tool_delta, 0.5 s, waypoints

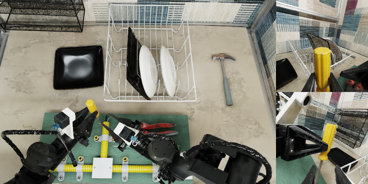R -72 707 223, -83 -11 54, 55 -21 81, 34. L -127 687 244, 61 -6 79, 78 -12 -61, 23. Camera 881, 2 91 42, 100 -2 0

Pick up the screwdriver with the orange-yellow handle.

R503500500500502500499 L558516500492524499477
